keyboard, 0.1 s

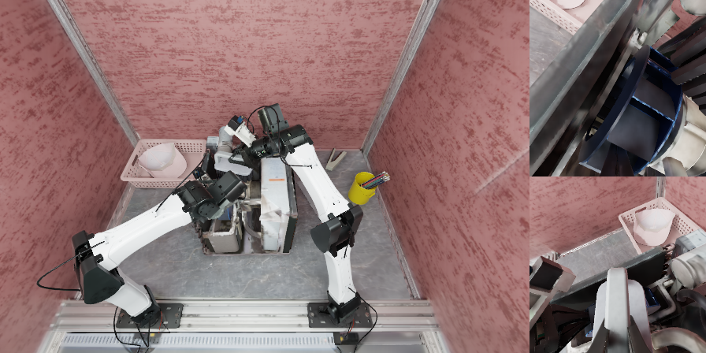R -102 547 504, -83 54 14, 31 24 92, 15. L -150 655 425, -10 76 65, 84 -28 46, 0. Camera 885, 0 79 62, 100 0 0

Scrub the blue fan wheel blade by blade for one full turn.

R> x15
